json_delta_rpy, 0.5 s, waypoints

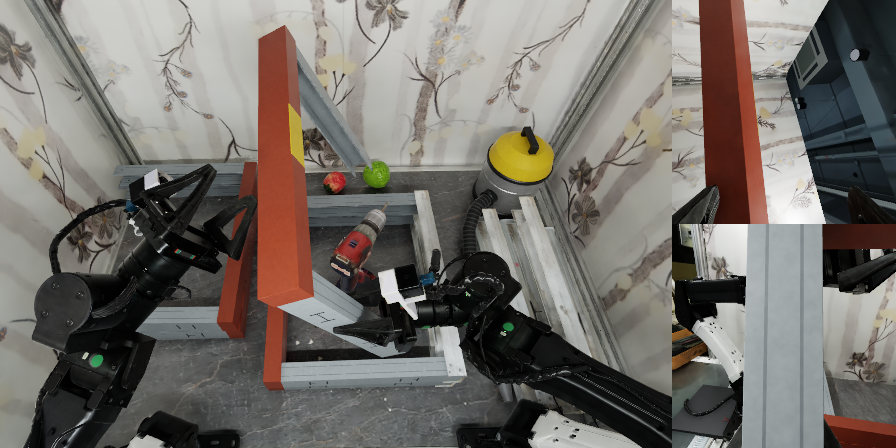R 131 11 354, -10 99 5, 99 10 7, 33. L 224 143 510, 61 -69 40, -24 33 91, 84. Camera -81 20 876, 57 -1 -82, -2 -100 -1

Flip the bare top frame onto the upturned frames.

{"right": {"position": {"x": -11.0, "y": -9.5, "z": 34.9}, "rotation": {"roll": 6.6, "pitch": -8.1, "yaw": 0.9}, "grip": 0.00}, "left": {"position": {"x": -0.5, "y": -2.1, "z": 6.4}, "rotation": {"roll": -0.6, "pitch": -0.2, "yaw": -0.1}}}
